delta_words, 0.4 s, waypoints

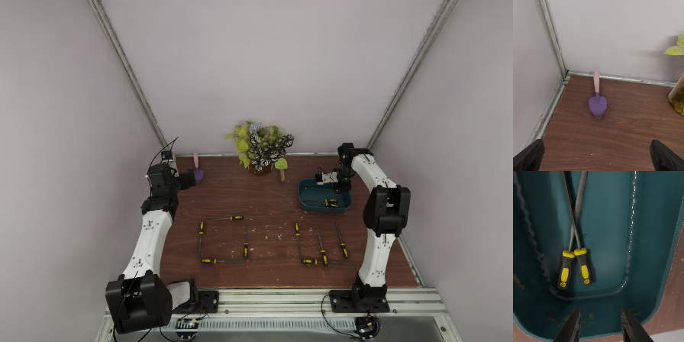R 360 798 566, 1 100 10, 15 -10 98, 38. L -318 622 525, -13 44 89, 99 -1 15, 93. Camera 897, -1 76 65, 100 2 0

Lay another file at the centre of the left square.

R right 4 down 8 near 4 tipnear 3 ccw 1 tipleft 1 open 1 L right 0 tipaway 0
